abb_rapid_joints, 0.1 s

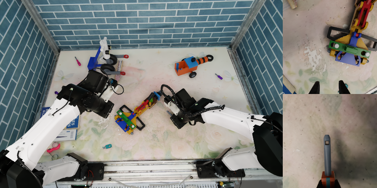R joints 36 82 42 -32 0 -2, 226 -136 35, 24 18 -95, 62 -78 1, 14. L joints -27 70 62 -62 2 4, 232 179 163, 29 -18 -94, -53 -85 1, 28. Camera -100 31 833, 51 0 -86, -2 -100 -1
T_ROB_R: MoveAbsJ [36.3,82.3,42.0,-32.3,0.0,-2.1], vmax, fine, tool0;
T_ROB_R: g_MoveTo 14.0;
T_ROB_L: MoveAbsJ [-27.0,70.1,62.1,-61.6,1.8,4.2], vmax, fine, tool0;
T_ROB_L: g_MoveTo 27.5;

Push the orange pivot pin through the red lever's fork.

T_ROB_R: MoveAbsJ [44.5,85.9,47.7,-33.4,2.7,6.0], vmax, fine, tool0;
T_ROB_R: g_MoveTo 0.6;
T_ROB_L: g_MoveTo 27.7;
